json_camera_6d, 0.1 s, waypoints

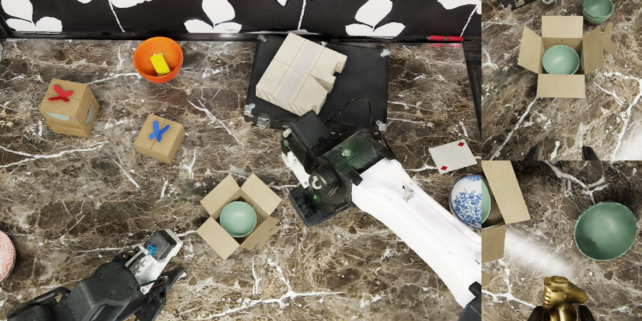R 130 84 843, -5 33 94, 87 -44 20, 23. L -115 172 780, 54 -25 81, 72 63 -29, 30. Camera 939, -2 -40 -92
{"right": {"position": [0.130, 0.084, 0.843], "rotation": [-0.486, -0.832, 0.268, 0.872, -0.445, 0.203], "gripper": 0.023}, "left": {"position": [-0.115, 0.172, 0.780], "rotation": [0.437, -0.736, -0.516, 0.721, 0.630, -0.288], "gripper": 0.030}}

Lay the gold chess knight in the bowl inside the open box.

{"right": {"position": [0.090, 0.078, 0.841], "rotation": [-0.549, -0.808, 0.212, 0.832, -0.506, 0.228], "gripper": 0.018}, "left": {"position": [-0.115, 0.172, 0.781], "rotation": [0.431, -0.733, -0.526, 0.718, 0.631, -0.292], "gripper": 0.030}}
